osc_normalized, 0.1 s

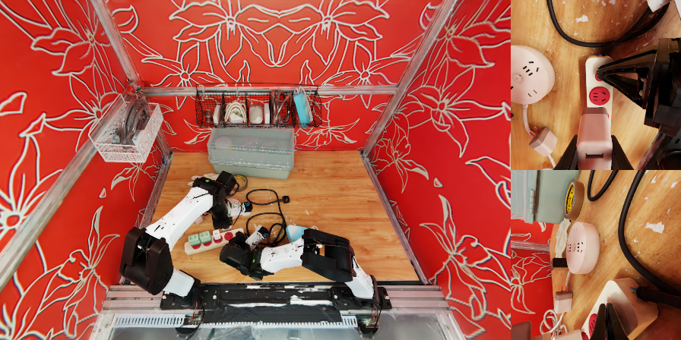R 226 139 42, 84 24 -49, -34 -47 -82, 0. L 230 185 133, 2 -9 -100, -96 -27 1, 26. Camera -128 63 883, 64 1 -77, 0 -100 -1

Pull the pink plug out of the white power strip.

[-0.002, 0.000, -0.005, 0.000, 0.000, 0.000, 1.00, 0.000, 0.000, 0.000, 0.000, 0.000, 0.000, 0.73]
